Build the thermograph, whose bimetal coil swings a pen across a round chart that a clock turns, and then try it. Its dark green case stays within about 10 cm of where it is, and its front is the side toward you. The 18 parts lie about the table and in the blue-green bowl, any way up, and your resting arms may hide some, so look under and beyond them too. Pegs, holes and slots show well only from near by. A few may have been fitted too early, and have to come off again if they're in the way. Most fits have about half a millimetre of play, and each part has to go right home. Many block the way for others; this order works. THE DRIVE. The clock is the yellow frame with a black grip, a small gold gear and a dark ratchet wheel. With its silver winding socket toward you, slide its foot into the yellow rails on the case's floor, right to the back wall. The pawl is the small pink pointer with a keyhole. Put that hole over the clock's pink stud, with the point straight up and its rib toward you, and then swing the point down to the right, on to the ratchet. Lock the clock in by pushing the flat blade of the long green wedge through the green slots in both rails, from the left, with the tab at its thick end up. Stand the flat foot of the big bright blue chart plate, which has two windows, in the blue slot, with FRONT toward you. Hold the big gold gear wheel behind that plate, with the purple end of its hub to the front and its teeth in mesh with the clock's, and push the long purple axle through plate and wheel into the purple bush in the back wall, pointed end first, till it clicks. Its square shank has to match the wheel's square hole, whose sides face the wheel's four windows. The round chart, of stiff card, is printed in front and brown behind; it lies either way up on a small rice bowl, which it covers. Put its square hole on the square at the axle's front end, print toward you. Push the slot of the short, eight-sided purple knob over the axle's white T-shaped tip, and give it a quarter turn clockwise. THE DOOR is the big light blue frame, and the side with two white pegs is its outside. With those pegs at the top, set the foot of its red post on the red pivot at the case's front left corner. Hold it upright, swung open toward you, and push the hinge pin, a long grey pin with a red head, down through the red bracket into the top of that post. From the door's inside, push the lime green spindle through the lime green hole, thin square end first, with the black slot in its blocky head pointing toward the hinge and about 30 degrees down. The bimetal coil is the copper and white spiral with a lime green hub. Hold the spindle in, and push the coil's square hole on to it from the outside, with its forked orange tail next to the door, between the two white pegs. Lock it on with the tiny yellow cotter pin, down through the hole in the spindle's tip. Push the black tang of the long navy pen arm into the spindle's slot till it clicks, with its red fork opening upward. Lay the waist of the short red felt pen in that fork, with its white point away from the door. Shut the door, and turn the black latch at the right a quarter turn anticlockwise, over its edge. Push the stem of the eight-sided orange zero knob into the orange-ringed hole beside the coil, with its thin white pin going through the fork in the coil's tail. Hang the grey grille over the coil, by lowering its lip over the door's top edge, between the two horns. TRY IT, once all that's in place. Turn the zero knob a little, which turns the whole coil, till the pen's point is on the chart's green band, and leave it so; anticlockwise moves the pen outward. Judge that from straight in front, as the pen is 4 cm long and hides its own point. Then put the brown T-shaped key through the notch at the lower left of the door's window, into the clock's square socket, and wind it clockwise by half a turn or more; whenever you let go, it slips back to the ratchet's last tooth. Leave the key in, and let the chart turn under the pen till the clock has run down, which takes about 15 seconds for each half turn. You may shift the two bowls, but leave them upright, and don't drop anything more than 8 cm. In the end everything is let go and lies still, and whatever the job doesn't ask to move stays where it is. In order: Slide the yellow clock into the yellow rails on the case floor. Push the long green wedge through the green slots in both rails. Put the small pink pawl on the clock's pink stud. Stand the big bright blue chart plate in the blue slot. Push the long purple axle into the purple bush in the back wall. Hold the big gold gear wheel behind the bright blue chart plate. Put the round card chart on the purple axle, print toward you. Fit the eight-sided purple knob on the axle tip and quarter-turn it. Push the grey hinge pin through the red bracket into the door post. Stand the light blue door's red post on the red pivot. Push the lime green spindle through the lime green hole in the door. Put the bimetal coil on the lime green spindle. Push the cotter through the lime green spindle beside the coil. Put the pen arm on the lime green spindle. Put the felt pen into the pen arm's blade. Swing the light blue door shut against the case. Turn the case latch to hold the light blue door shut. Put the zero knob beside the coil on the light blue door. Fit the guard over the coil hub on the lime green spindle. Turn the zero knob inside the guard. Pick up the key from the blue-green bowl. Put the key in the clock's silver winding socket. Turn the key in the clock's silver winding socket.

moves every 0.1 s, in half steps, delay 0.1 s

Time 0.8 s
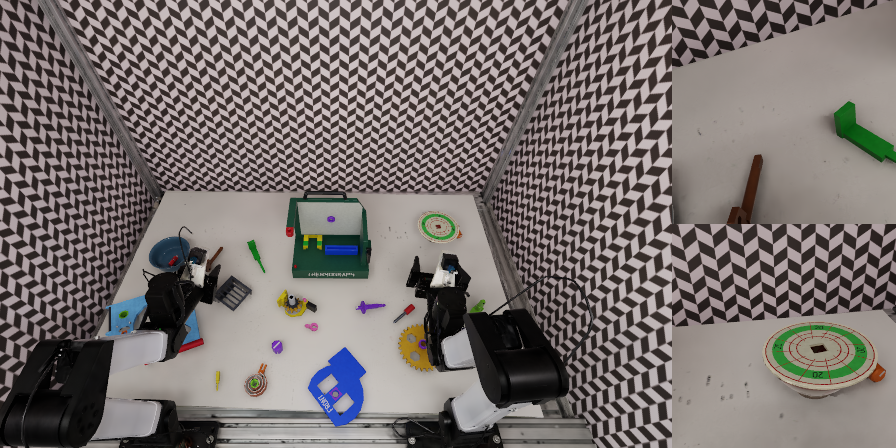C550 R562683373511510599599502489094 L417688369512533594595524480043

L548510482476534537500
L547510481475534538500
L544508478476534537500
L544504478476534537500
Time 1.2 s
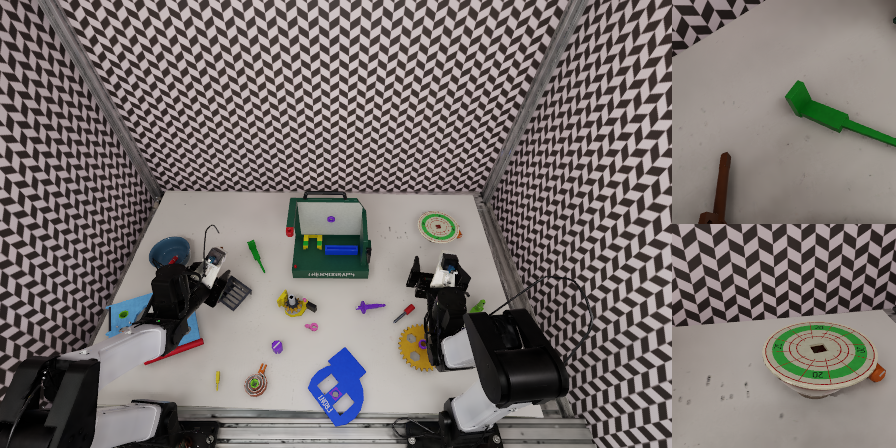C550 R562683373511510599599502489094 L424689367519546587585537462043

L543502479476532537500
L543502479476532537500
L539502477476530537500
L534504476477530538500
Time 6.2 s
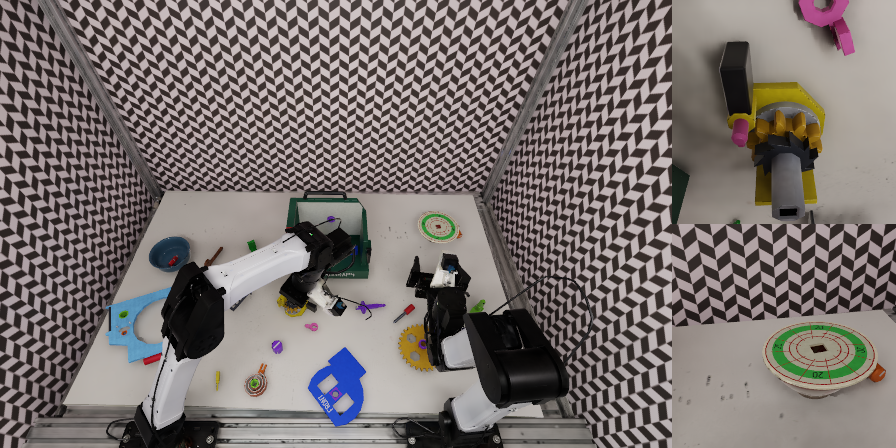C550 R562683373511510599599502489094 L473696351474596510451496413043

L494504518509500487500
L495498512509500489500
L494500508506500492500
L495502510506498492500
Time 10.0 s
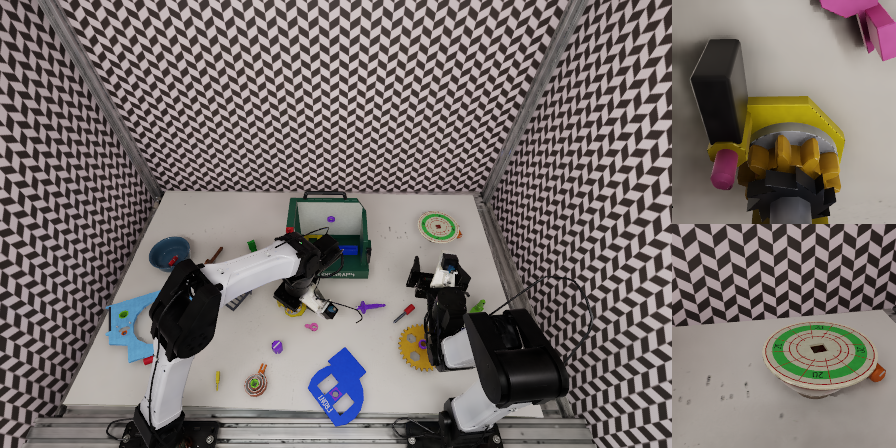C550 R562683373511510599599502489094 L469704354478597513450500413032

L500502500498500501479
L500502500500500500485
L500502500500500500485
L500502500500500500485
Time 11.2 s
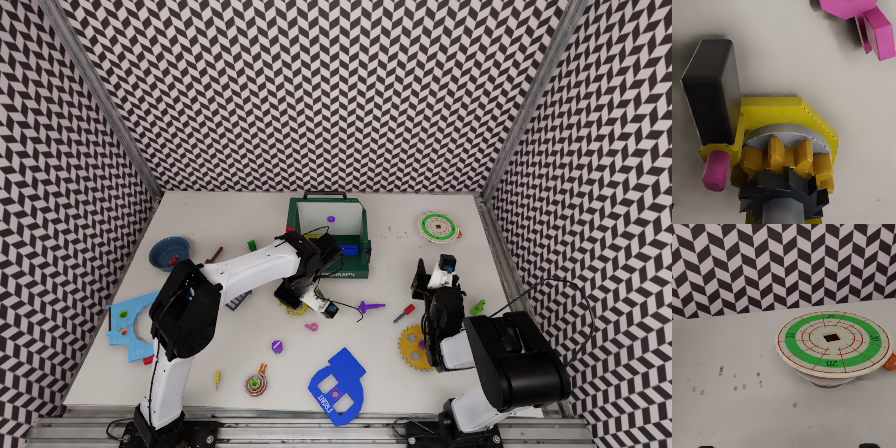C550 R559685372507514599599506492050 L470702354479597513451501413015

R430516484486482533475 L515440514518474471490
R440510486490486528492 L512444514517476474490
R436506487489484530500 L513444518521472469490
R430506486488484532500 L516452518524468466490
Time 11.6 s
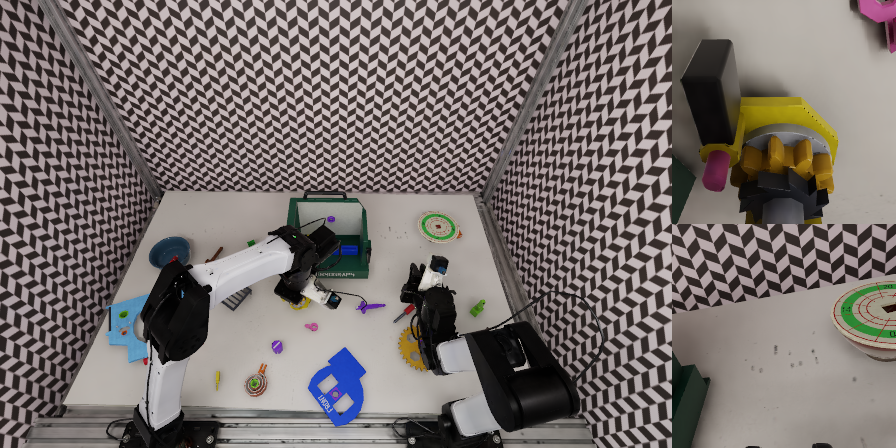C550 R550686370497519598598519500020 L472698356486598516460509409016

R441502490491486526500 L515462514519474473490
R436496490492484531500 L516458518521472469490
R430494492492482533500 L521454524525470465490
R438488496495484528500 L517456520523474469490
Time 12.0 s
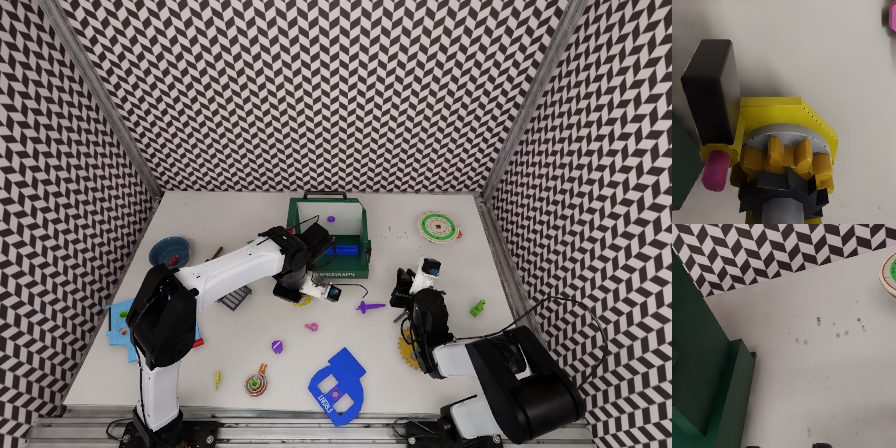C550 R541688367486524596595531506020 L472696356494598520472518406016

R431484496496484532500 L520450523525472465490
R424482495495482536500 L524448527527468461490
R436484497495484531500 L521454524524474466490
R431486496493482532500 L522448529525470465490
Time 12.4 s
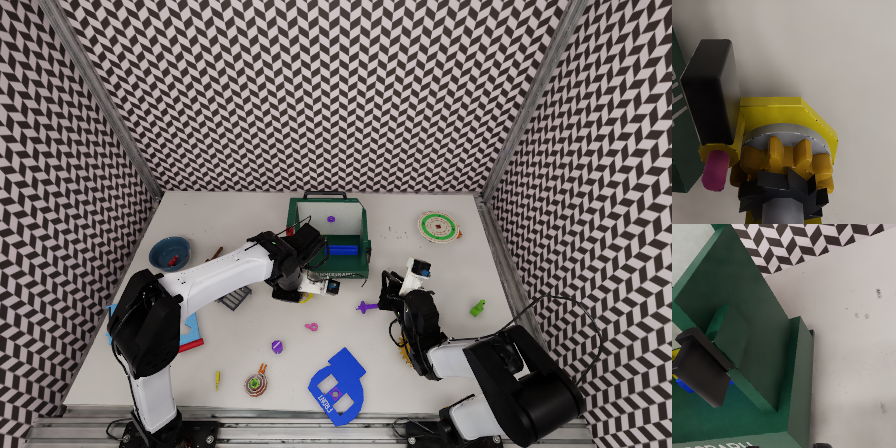C550 R530688365473524593588545514020 L472694356501596527486527405016

R424492495490480535500 L525446532528468460490
R432494495492484528500 L521450527524474466490
R429492495492482528500 L522446529527470464490
R424488495494482529500 L524442534531468460490
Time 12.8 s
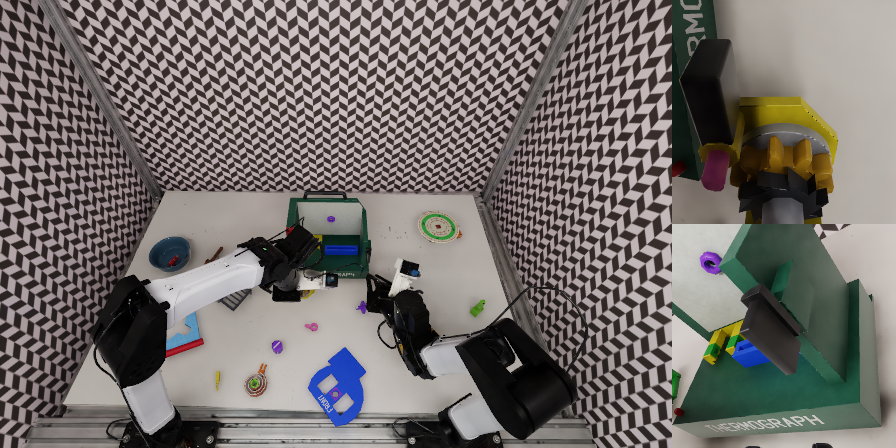C550 R521689363462526589580557518020 L473693357508594534501534406016

R421492494494482526500 L523440533533462456490
R428496493494482524500 L524434534535460451490
R455490500499490517500 L528428539538458449490
R474484504500494513500 L528426542541458449490
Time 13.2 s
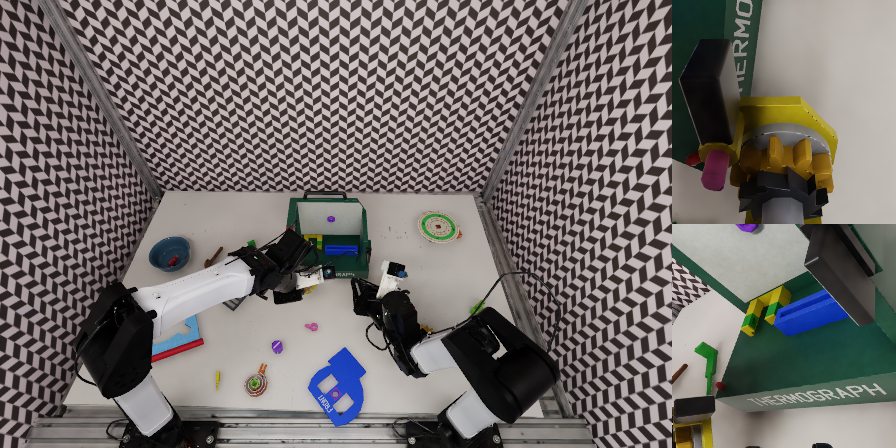C550 R511691361452527583573565521020 L473692358516589543521539410016

R482478507504498510500 L527426543541456449490
R485480507504498507500 L529428543542458448490
R488480508505498506500 L531430542542458445490
R488480508505498506500 L528430542542456445490
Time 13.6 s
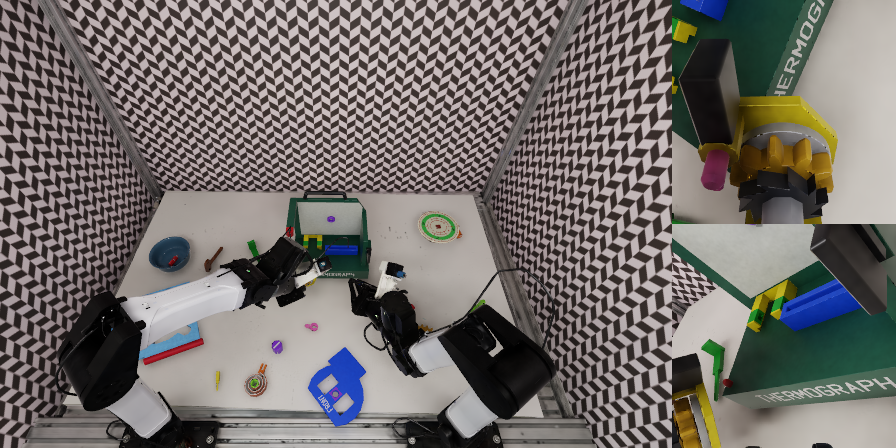C550 R510691361451526583571567521020 L474690360520581555544543421016

R490484506504498505500 L525430542542456445490
R493492504 L525428542544456444490
R496498501 L524428540544454444490
L523428539545454442490
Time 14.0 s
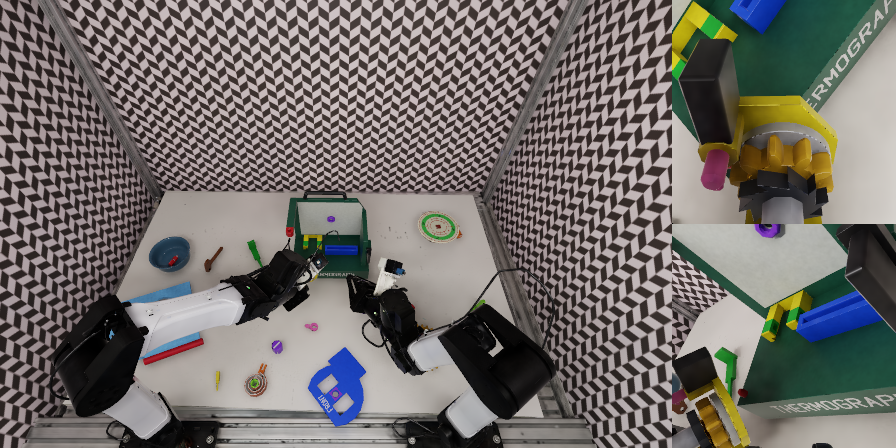C550 R508688362449523583569568523020 L475692362521571567564542435016

L520426538545454442490
L517432538545454442490
L516438537542454442490
L516446534541454443490
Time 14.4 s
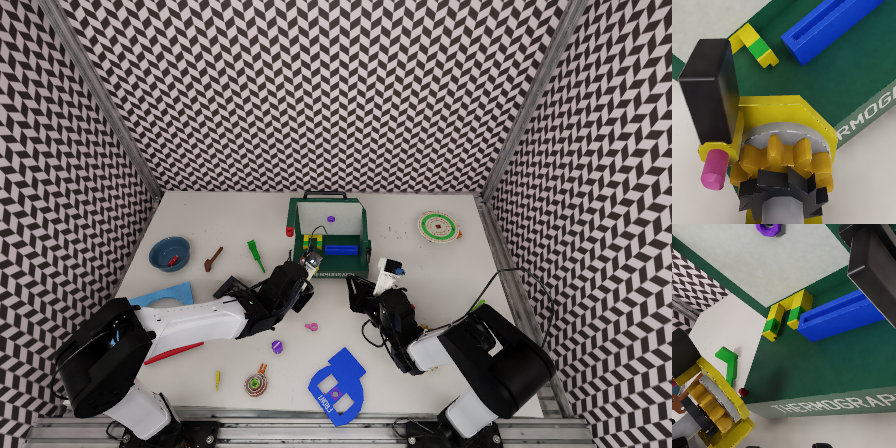C550 R508688362449523583569568523020 L477690364519557580581536454016

L512454529538454446490
L511454528538454446490
L507454526538454446490
L505454524538454446490
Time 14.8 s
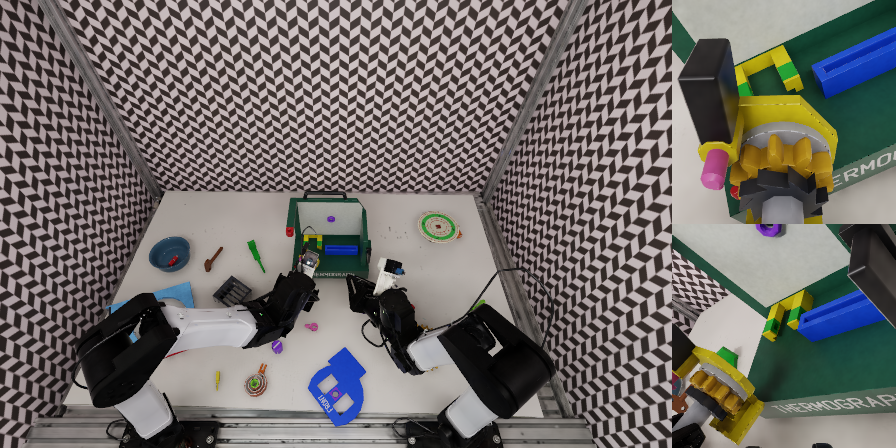C550 R508688362449523583569568523020 L478691366513545588593526473016

L511460519536458447490
L519462518535464449490
L521472530530472458490
L520478544527478464490
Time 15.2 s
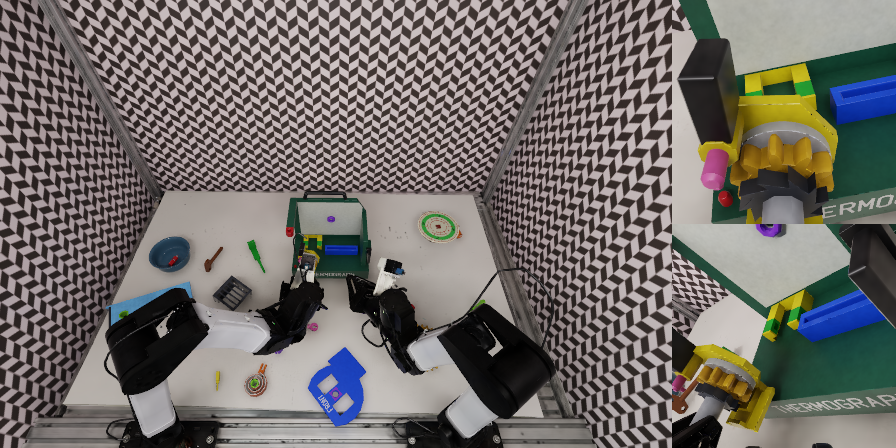C550 R508688362449523583569568523020 L480694368505535593599513490016

L517466541523484469490
L510468542519486476490
L501474541516488481490
L500478543513488484490
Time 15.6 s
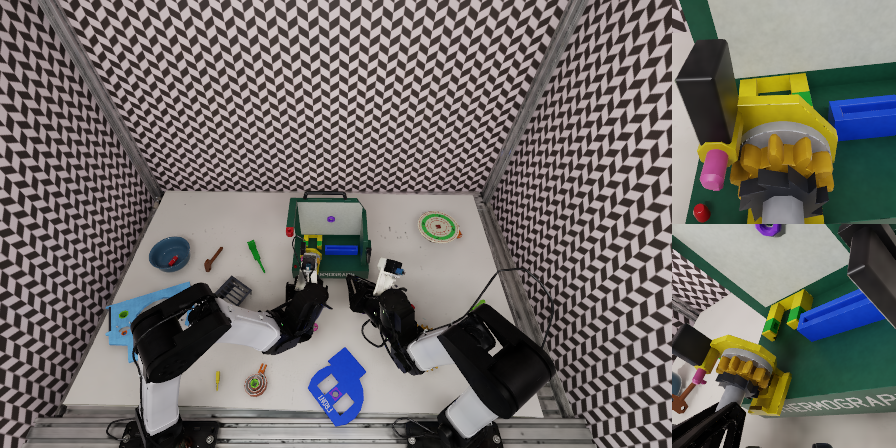C550 R508688362449523583569568523020 L482696372502530595600507496016

L500482540512490487490
L504482529509492489490
L507480520509494489490
L507480515508496491490
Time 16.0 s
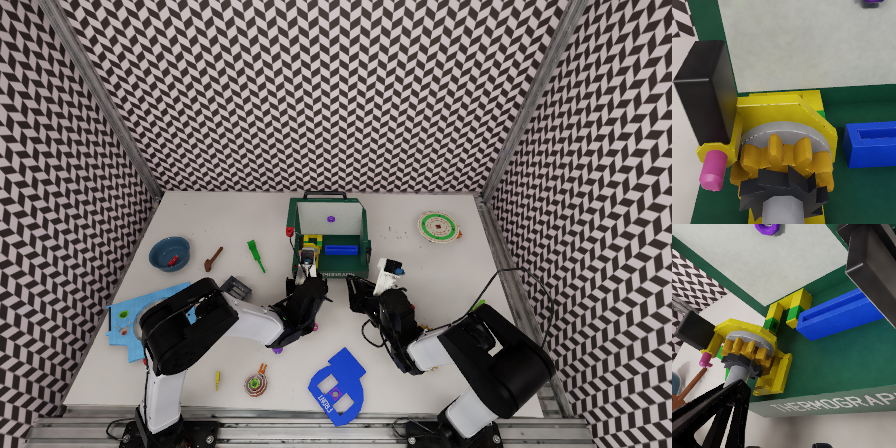C550 R508689362449523583569568523020 L481696376499529596600505499016

L507484518508496491490
L506488522508496491490
L505492524508496491490
L505496524506498492490
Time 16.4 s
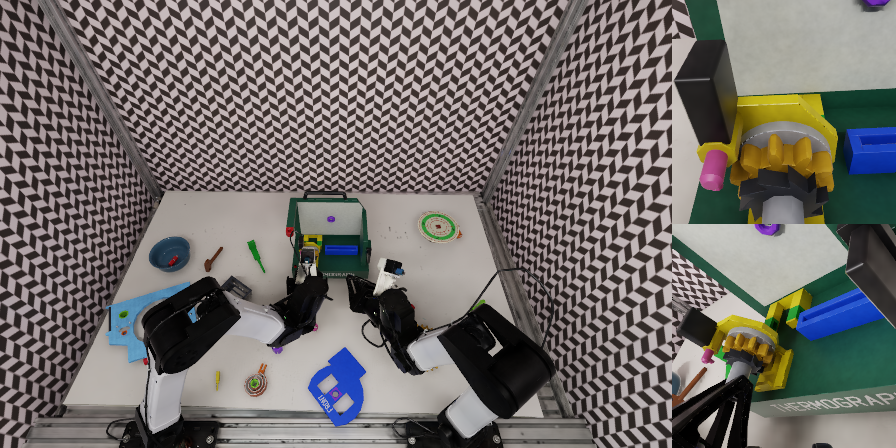C550 R508689362449523583569568523020 L481696377499528596600504500016

L506498522506498495490
L504498517506498495490
L505496512
L504496510
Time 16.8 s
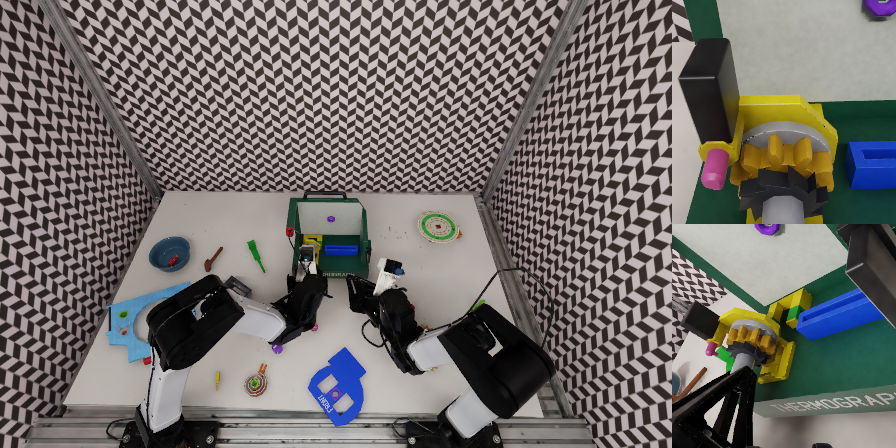C550 R508689362449523583569568523020 L481696379499526596600501501016

L504496510
L505496509
L504496507
L501498504
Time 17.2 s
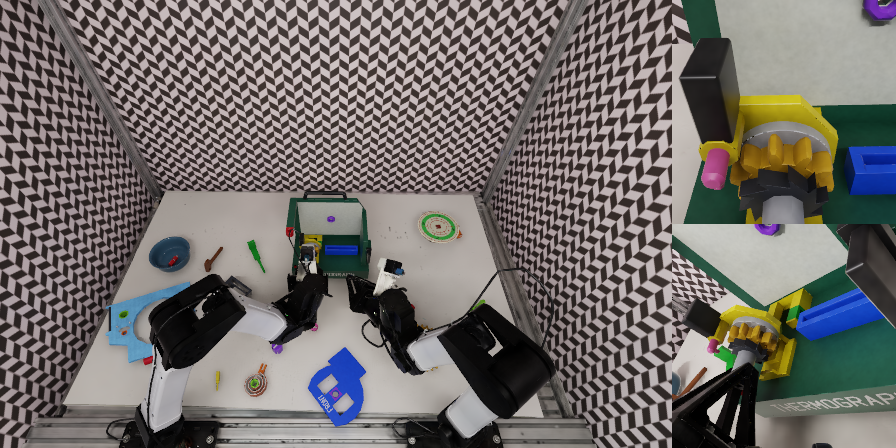C550 R508689362449523583569568523020 L481696380499525597600501501016

hold
hold
hold
hold
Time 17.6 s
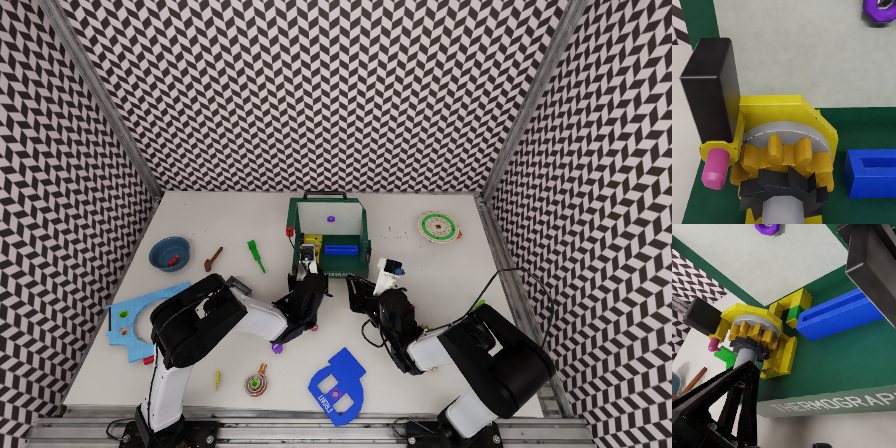C550 R508689362449523583569568523020 L481696380499525597600501501016

L500500503497500500490
L501504507493502501490
L499500511494502500490
L498496513496500498490
L498496507
hold
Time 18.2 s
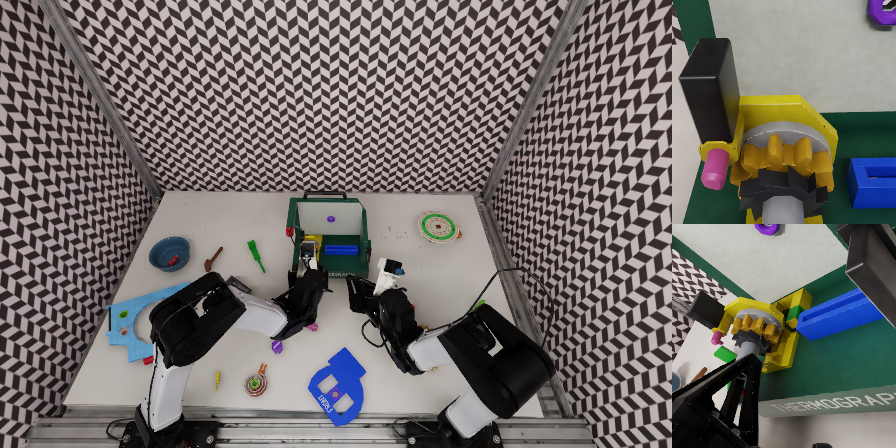C550 R508689362449523583569568523020 L481696382499527596600501501016

hold
hold
hold
hold
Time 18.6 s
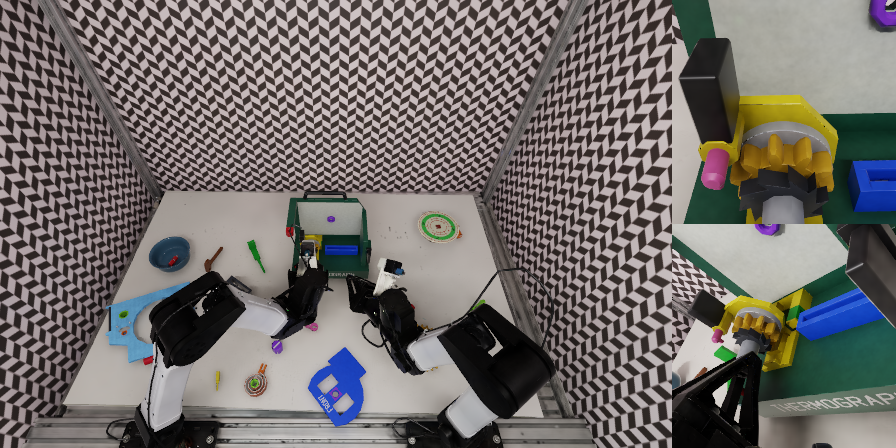C550 R508689362449523583569568523020 L481696383499527596600501501016

hold
hold
hold
hold
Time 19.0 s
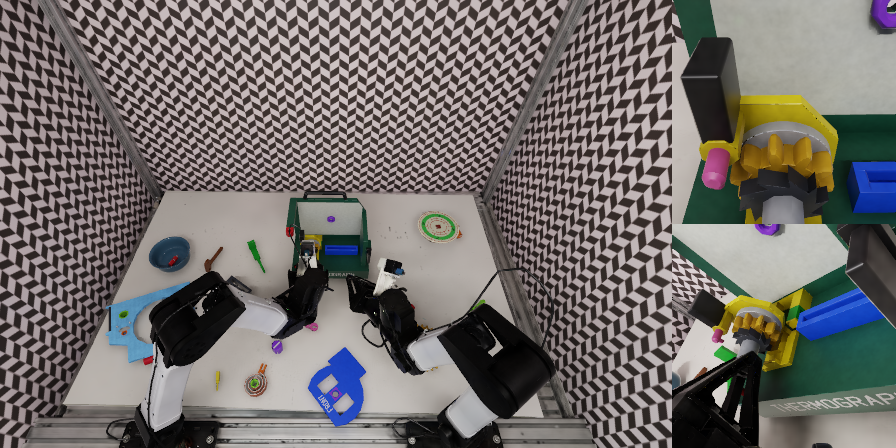C550 R508689362449523583569568523020 L481696383499527596600500501016

hold
L502498499497502500508
L500498500
hold
hold
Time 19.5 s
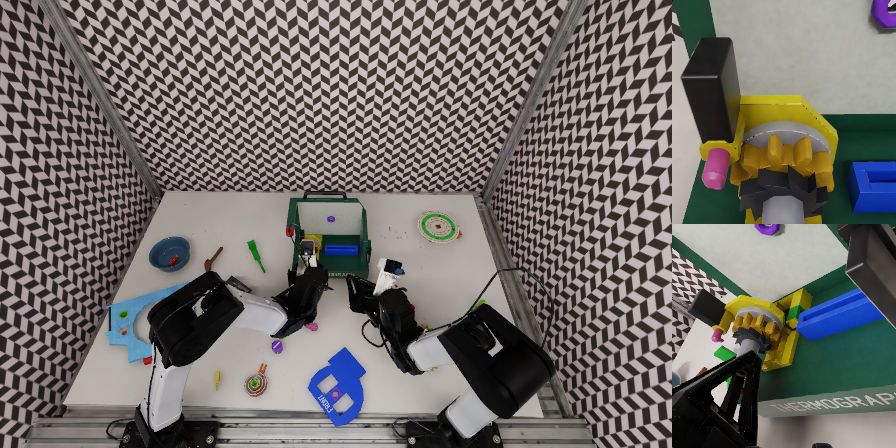C550 R508689362449523583569568523020 L481696383499528596600500501016

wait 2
L501498502
L501500502
L501500504
L501500504
L501500504
L500498506
L501500507
L501500510
L501500510
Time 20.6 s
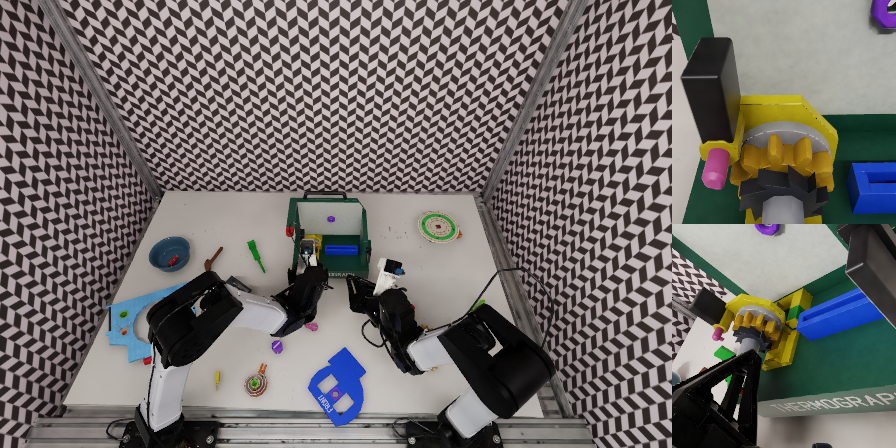C550 R508689362449523583569568523020 L481696383499529596600500501016

L499500511
L499500508
L501500507
L500500506
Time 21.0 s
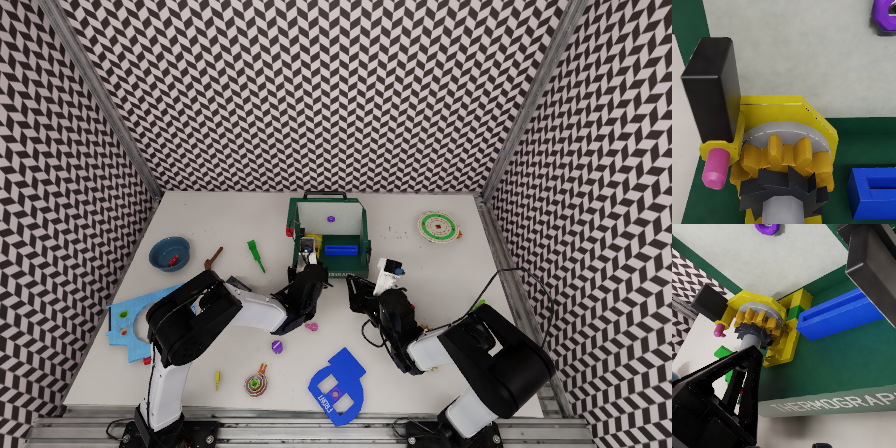C550 R508689362449523583569568523020 L481696384500529596600500500016

L500500506
L501500504
L500500506
L500500506
L501500504
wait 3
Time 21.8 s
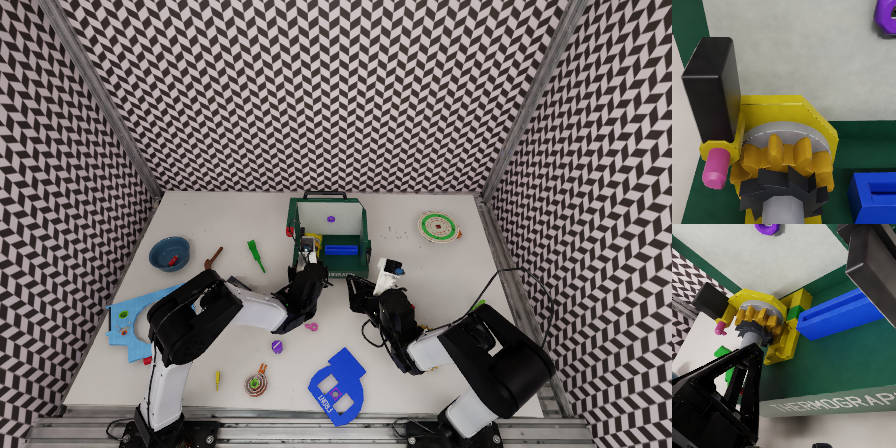C550 R508689362449523583569568523020 L481696385500529596600500500016

hold
hold
hold
hold
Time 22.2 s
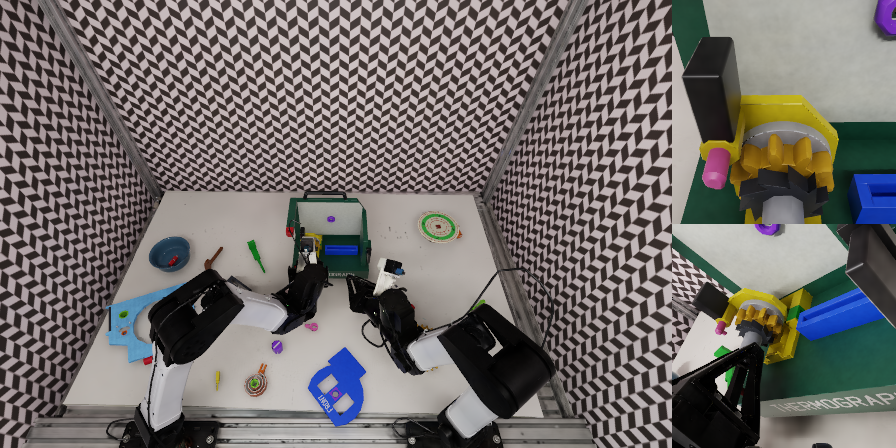C550 R508689362449523583569568523020 L481696385500529596600499501016

L498498504
L499500508
L500500516
L500500518
L499500520
L500500518
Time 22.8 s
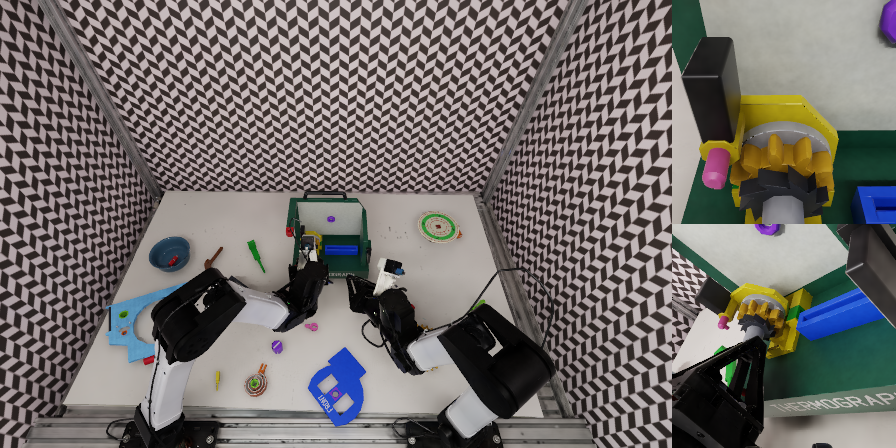C550 R508689362449523583569568523020 L481696387499528596600500501016

L500500513
L501500507
hold
hold
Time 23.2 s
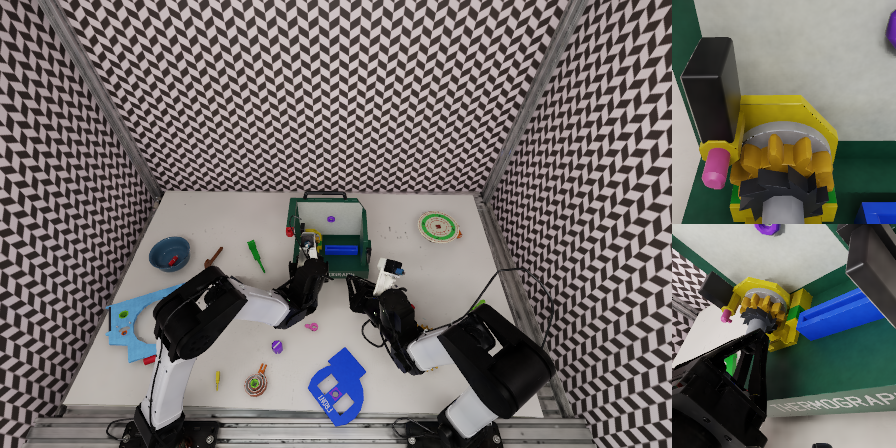C550 R508689362449523583569568523020 L481696389499528596600499501016

hold
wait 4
L500500506
L499500511498502501500
L499500517
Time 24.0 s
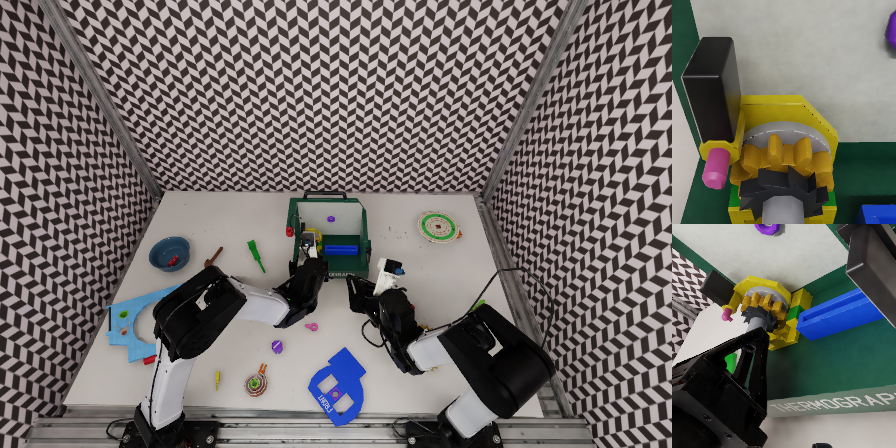C550 R508689362449523583569568523020 L481696389499528596600499501016

L499502517
L500500518
L500502524
L495494528503498497500
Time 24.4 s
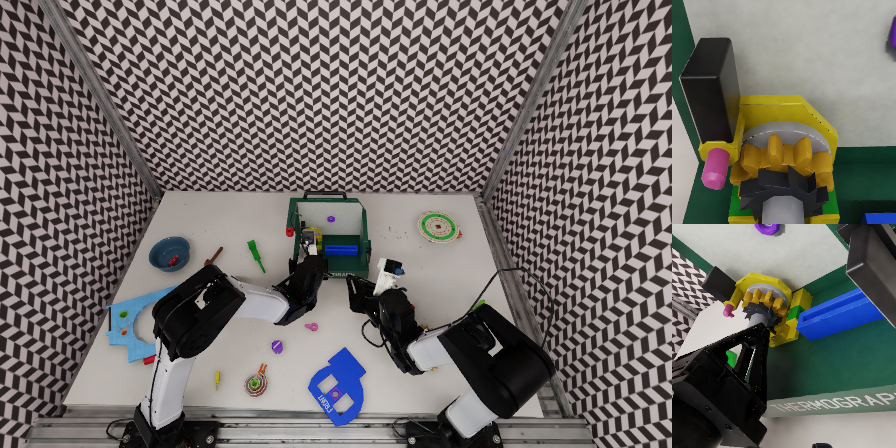C550 R508689362449523583569568523020 L481696390499529596600501500016

L493488532506496495500
L490484535508496493500
L489478539509496489500
L490478538509496489500
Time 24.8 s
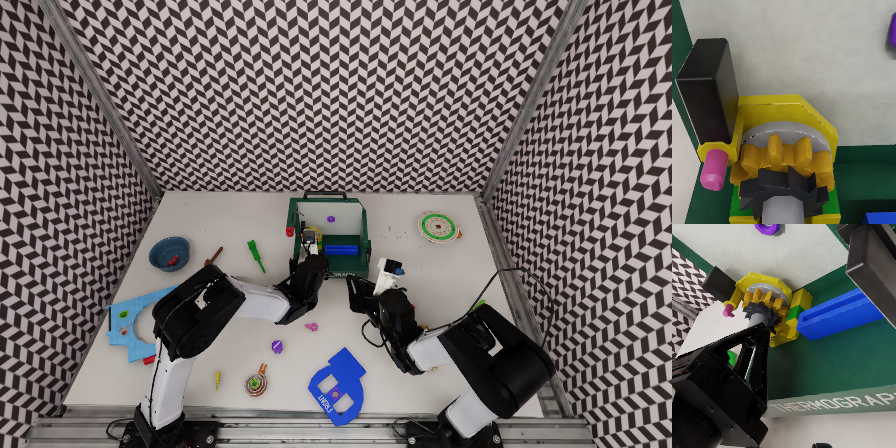C550 R508689362449523583569568523020 L481696390499530595600503501016

L490478538509496489500
L492484533508496491500
L495488531508498491500
L497492527506500492500
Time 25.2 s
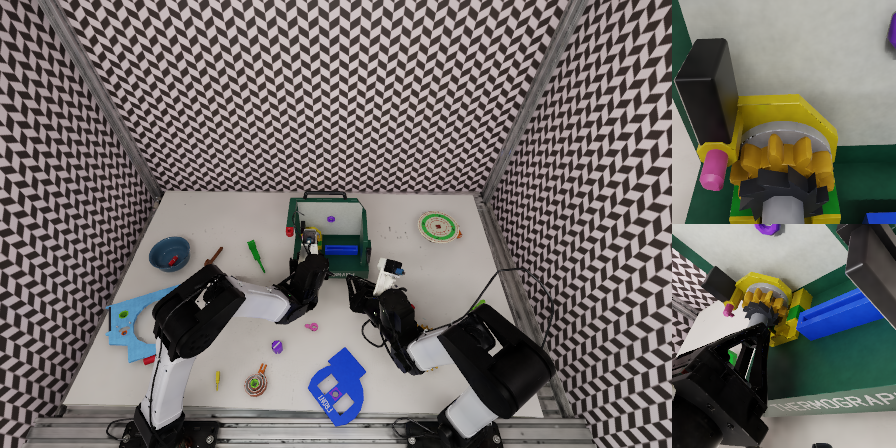C550 R508689362449523583569568523020 L481696390498530595600503501016

L498496525505500493500
L500500521503500495500
L498500523503500495500
L498500523503500495500
L498500523503500495500
L498500523503500495500
L498500523503500495500
L498500523503500495500
L498500523503500495500
L498500523503500495500
L495494515507502496500
L491486508510502496500
L491486508510502496500
L491486511506500495500
L494486511503498495500
L494484511502494493500
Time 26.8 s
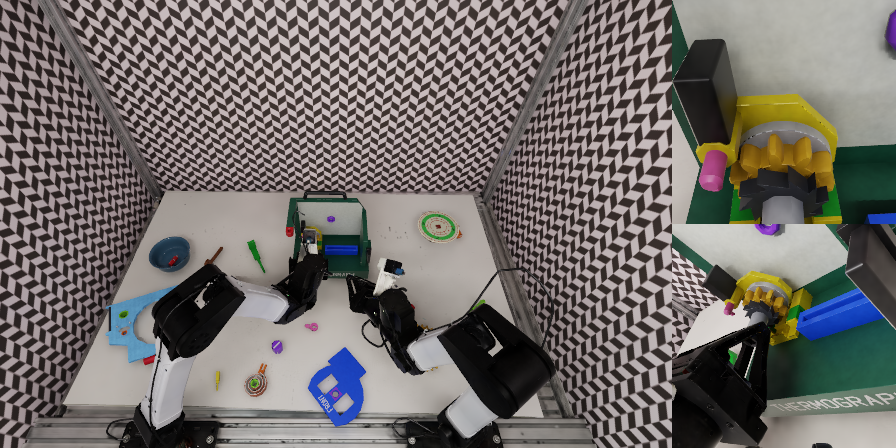C550 R508689362449523583569568523020 L481696391500530596600504499016

L495486510503492495500
L496486511506492495500
L495488510508492493500
L495488510510494494500
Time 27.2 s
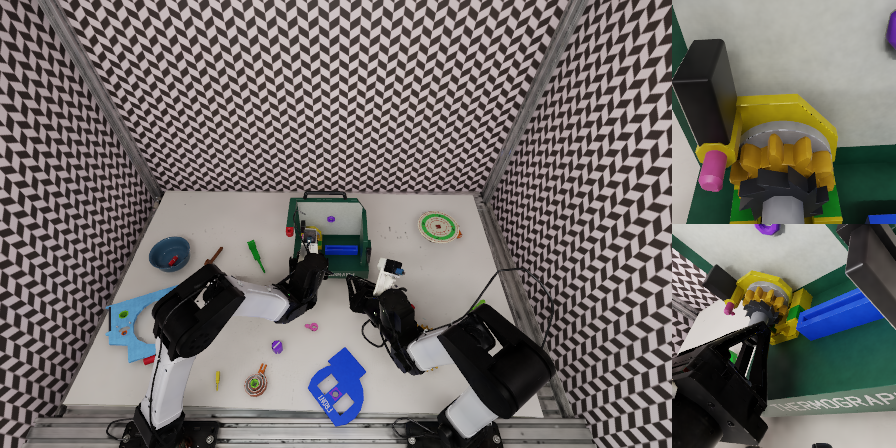C550 R508689362449523583569568523020 L481696391499530595600505499016

L495486512508494493500
L493486514508496493500
L493486514505498493500
L493484517502500493500
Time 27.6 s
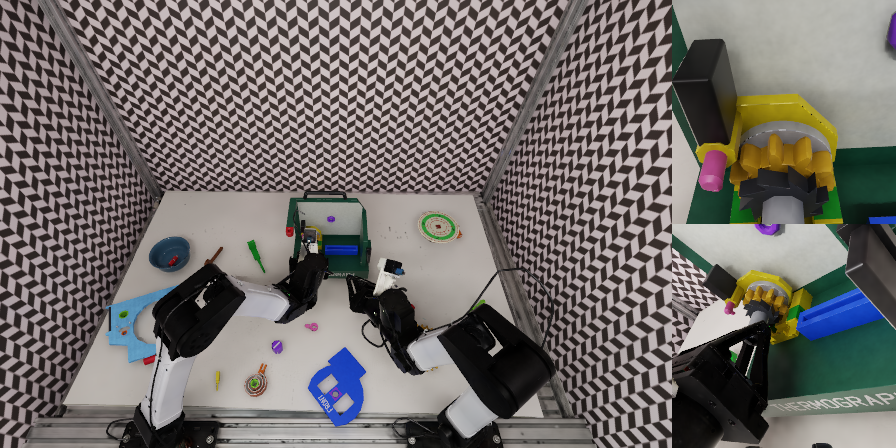C550 R508689362449523583569568523020 L481696391499530595600504499016

L493484514505500493500
L493486514508498493500
L492486515508498493500
L491486513508498493500
L491484513508498493500
L491486513508498493500
L491486513508498493500
L491486513508498493500
L491486513508498493500
L491486513508498493500
L495494510503498497500
L501502507498498501500
L499500511
L499500517
L496494520502498499500
L494488524505496496500
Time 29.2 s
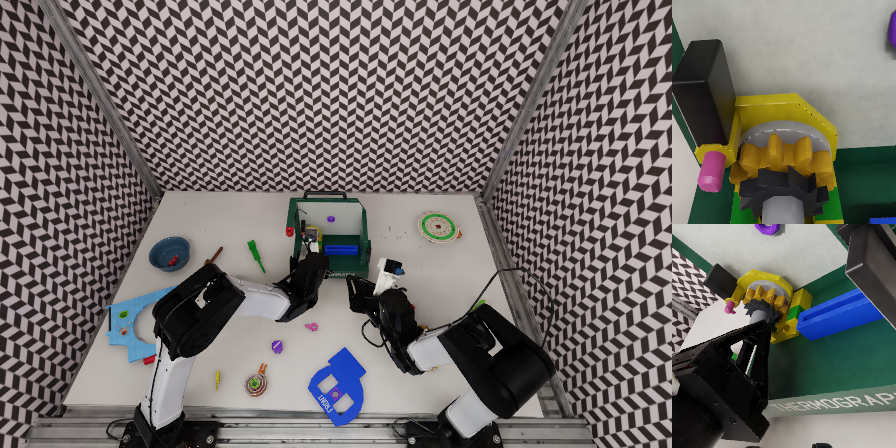C550 R508689362449523583569568523020 L481696391498531595600506500016

L492482528508496493500
L489478530509496489500
L489478530509496489500
L489478530509496489500
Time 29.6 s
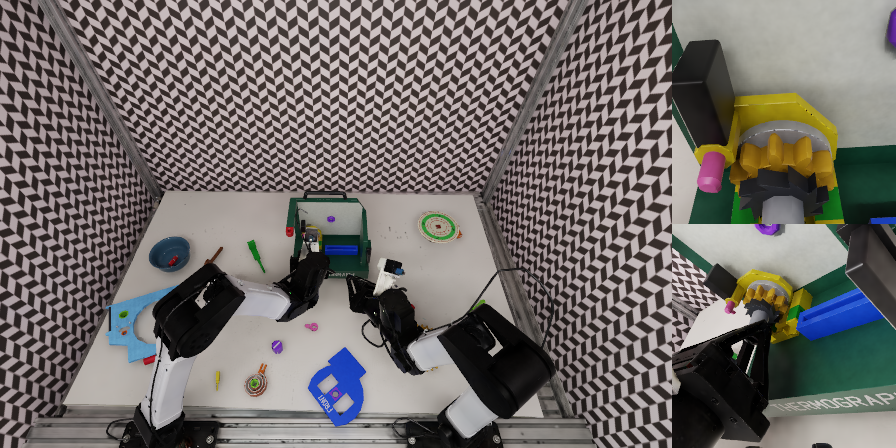C550 R508689362449523583569568523020 L481696391498531595600507500016

L492482528508496491500
L494488524506498492500
L497492521505498493500
L497496518503500495500
L499500514502500496500
L500500516
L499500517
L500500516
L500500516
L499500514
L499500514
L499500514
L497500515
L495492512506500498500
L492486509510500499500
L491486511509500498500
L491486513507500496500
L492484515503496495500
L493484517502494493500
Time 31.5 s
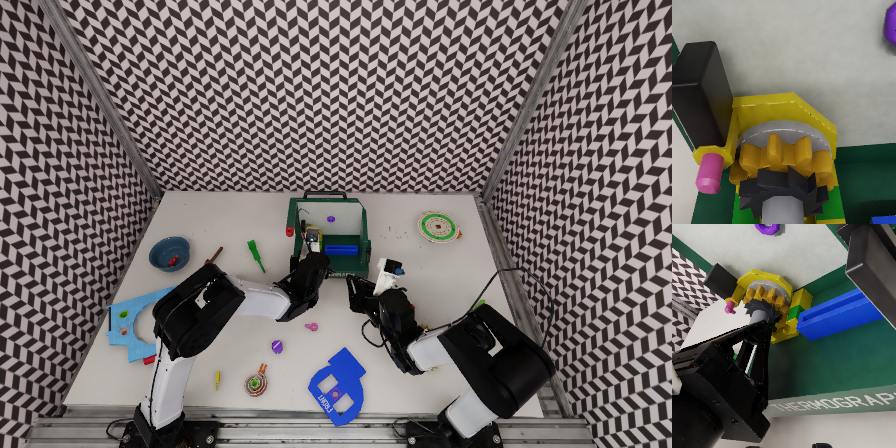C550 R508689362449523583569568523020 L481696391498531595600509499016

L493486517505494493500
L494486518508492493500
L494486518509494492500
L496488517512494492500
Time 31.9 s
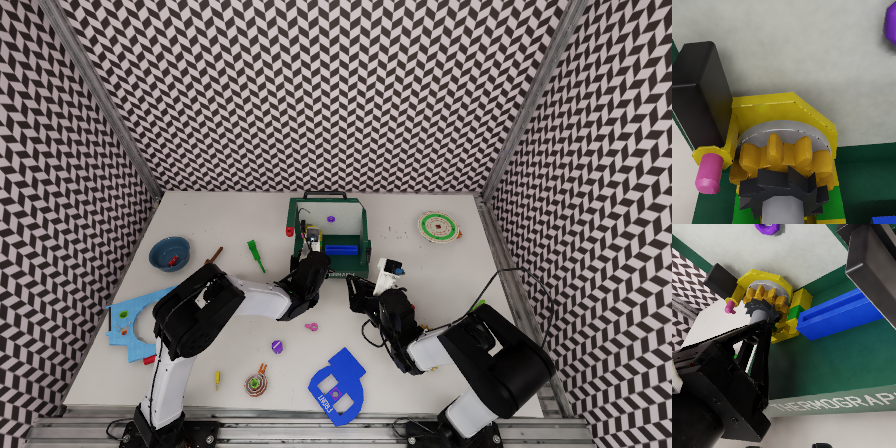C550 R508689362449523583569568523020 L481696391497532595599510500016

L496486520509496492500
L494486521508498491500
L494484518505500493500
L495484515502500493500
L495484512503500495500
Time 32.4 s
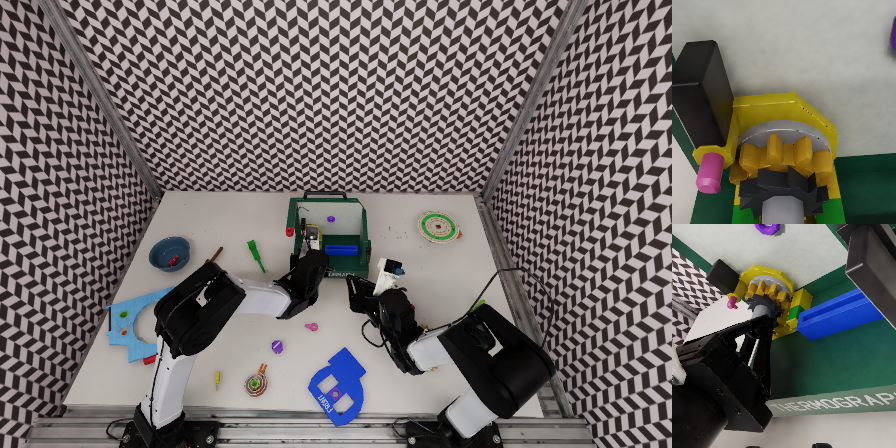C550 R508689362449523583569568523020 L481696393498531595600509499016

L495486512506500495500
L492482515506496495500
L490478516508494493500
L490476519508492493500
L489472520509492492500
L491472521509494492500
L491474521511494491500
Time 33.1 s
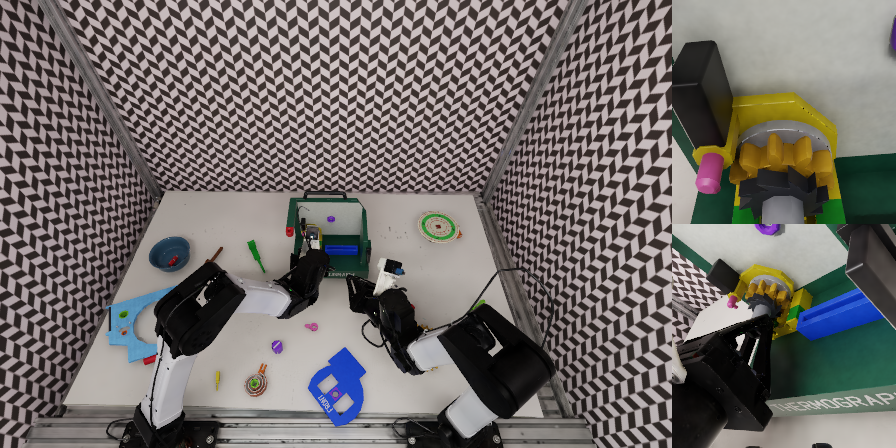C550 R508689362449523583569568523020 L481696393498532595600509499016

L493480517508496493500
L495484512506496495500
L498488510505498496500
L498494507
L501498504502498499500
L501502502502500499500
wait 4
L497494505506500498500
L494488508510500499500
L495488510507500499500
L494486511
L495486512502498496500
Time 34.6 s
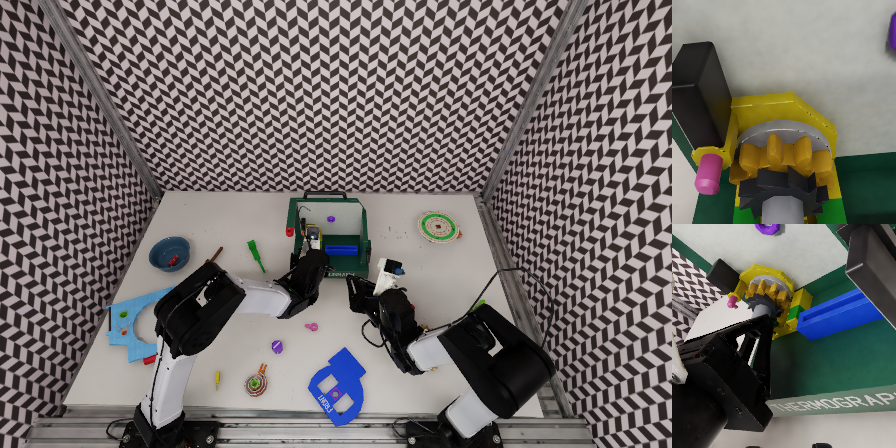C550 R508689362449523583569568523020 L481696393498532595599511499016

L496484514499494496500
L496486511503492495500
L495486510506490495500
L495486510512492492500
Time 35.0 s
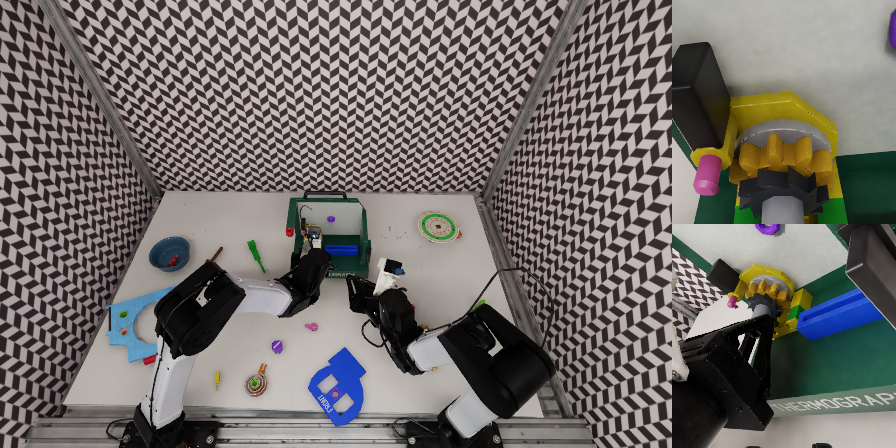C550 R508689362449523583569568523020 L481696393496533594599512500016

L497488508515492493500
L496488511512494492500
L495486510506498492500
L494484511502502493500
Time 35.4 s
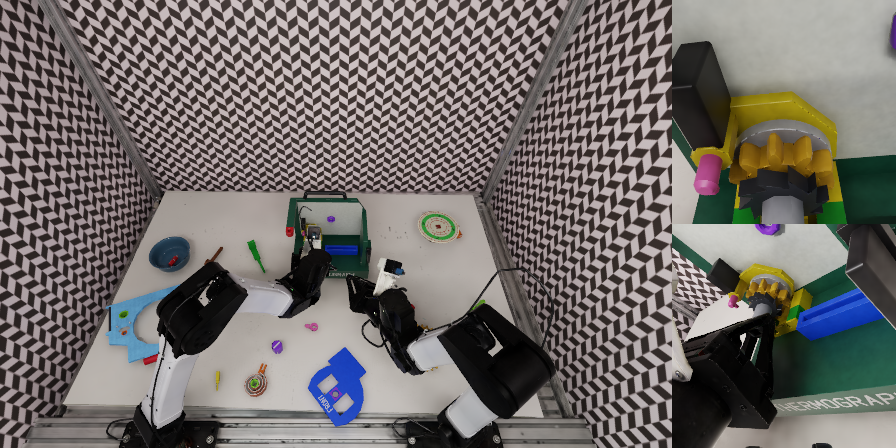C550 R508689362449523583569568523020 L481696394496531595599512501016

L494482511499504493500
L491484511503502495500
L492484509506502495500
L491480513508498493500
L490476516509494492500
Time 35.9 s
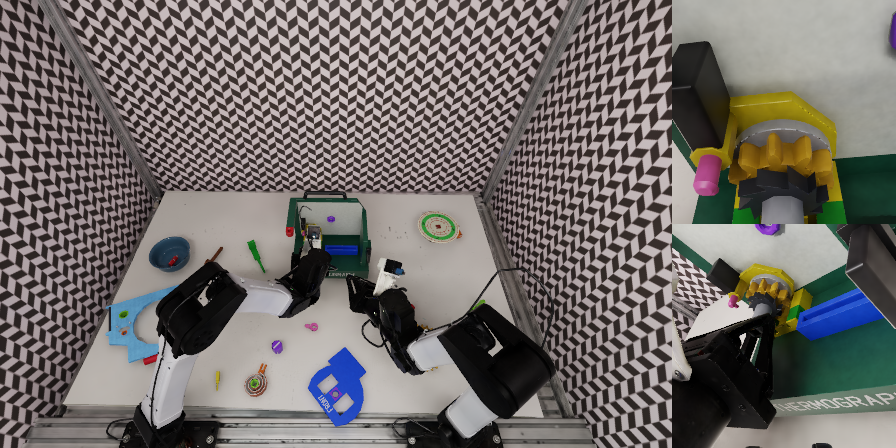C550 R508689362449523583569568523020 L481696394496532595599512500016

L487470519511494491500
L487466522512494490500
L487466522511494488500
L487466522511494488500
L490474516508496491500
L493480514506498492500
L495484510505498493500
L495488507503498495500
L498494504503500497500
L498498501500500497500
L502500499499502498500
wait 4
L499500498500500500514
L500500500500500500510
L499500498502500499505
hold
